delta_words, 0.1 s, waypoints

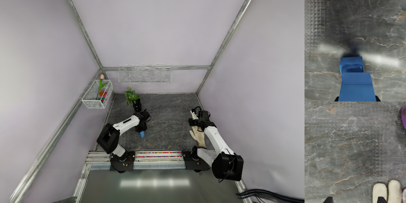R 368 777 394, -6 82 57, 99 0 11, 49. L -103 830 320, -1 100 -1, 97 1 24, 31. Camera 900, 0 78 63, 100 0 0

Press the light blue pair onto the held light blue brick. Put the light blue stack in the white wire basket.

R right 1 up 17 away 14 tipaway 5 open 2 L right 0 tipaway 0 close 14
